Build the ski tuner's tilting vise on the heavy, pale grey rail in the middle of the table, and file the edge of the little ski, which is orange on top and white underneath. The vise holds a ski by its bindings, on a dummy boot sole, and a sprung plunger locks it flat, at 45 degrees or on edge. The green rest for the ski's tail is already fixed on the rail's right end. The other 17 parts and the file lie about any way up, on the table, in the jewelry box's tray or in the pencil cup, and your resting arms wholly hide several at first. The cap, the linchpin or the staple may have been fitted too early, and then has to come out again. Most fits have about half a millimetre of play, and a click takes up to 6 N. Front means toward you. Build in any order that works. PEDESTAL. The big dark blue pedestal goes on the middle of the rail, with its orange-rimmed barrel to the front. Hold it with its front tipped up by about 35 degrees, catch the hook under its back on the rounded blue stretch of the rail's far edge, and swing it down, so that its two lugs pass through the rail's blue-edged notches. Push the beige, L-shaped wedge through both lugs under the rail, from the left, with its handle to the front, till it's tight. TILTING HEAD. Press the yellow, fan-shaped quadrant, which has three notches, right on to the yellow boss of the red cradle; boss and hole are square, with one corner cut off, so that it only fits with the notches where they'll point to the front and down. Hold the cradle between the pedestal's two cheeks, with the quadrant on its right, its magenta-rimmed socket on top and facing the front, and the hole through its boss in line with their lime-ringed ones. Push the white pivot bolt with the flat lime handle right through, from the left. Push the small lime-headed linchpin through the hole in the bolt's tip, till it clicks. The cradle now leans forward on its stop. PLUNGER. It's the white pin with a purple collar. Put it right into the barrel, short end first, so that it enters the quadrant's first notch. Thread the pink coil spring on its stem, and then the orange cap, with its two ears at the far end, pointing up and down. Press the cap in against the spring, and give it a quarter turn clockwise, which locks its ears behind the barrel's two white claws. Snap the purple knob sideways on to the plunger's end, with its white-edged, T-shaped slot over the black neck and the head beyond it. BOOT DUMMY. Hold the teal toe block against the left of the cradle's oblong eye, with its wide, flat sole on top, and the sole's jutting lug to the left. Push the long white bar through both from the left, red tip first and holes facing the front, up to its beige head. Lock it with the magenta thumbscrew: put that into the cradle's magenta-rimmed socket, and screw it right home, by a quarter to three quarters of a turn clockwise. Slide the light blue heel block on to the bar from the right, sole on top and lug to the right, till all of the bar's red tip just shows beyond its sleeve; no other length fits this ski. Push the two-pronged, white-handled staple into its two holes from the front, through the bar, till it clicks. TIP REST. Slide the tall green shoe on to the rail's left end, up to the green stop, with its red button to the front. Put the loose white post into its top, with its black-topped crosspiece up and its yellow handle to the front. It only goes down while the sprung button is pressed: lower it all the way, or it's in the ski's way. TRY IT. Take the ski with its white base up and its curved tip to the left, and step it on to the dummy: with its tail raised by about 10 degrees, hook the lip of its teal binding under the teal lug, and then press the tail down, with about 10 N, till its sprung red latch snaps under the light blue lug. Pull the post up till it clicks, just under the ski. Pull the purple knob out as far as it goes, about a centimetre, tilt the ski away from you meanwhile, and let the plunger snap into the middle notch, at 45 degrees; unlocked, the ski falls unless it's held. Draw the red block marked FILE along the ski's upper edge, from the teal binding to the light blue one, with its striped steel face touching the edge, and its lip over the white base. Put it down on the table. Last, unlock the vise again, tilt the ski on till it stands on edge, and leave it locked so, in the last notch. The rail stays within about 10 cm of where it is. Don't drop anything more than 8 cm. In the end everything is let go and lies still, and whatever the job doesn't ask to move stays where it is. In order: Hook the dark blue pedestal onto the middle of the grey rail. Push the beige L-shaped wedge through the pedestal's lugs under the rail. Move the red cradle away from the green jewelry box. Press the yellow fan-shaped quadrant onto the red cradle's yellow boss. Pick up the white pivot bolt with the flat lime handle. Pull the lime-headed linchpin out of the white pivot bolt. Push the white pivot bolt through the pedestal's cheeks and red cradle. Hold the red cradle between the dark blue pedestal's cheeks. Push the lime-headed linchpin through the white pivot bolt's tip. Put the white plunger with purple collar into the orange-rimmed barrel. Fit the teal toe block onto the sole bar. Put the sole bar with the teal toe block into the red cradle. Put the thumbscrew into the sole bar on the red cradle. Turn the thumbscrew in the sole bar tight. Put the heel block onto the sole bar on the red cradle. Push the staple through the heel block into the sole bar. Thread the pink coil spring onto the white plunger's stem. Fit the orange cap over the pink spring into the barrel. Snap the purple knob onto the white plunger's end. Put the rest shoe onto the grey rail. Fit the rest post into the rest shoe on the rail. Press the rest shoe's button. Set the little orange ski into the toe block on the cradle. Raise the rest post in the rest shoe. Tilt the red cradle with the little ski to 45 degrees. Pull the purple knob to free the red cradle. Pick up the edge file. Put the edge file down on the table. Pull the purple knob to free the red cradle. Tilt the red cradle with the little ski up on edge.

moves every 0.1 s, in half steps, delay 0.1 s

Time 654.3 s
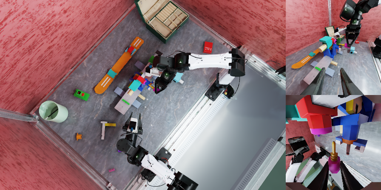C578 R517791317461573444546568557024 L490785287518514597598499482034

R486484504499498508490
R493492502
hold
hold
R503504499
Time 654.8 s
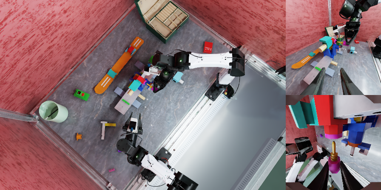C578 R515788317458571444542570557024 L490785287518514597598499482034

R502504501
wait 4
R496504499
R492504498503500497490
R492504498
R496500499
hold
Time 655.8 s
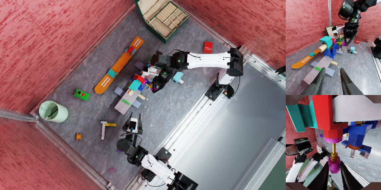C578 R514789318459571444543570557024 L490785287518514597598499482034

hold
hold
hold
R496500505
R495500509
